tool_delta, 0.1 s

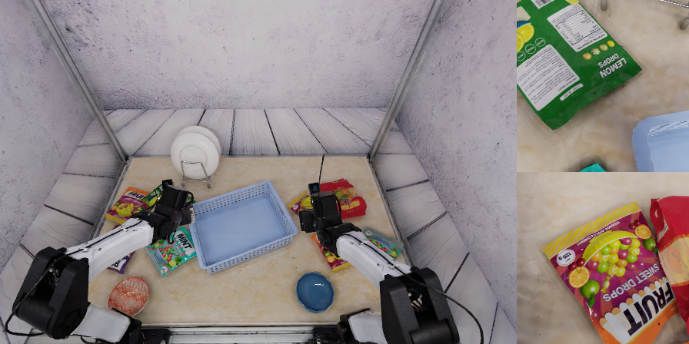R 184 766 493, -1 68 74, 98 -12 13, 66. L -284 768 502, -15 72 67, 97 0 23, 66. Camera 893, -1 75 66, 100 1 0

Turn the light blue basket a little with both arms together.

R493467490514483492499 L483512489509485492499
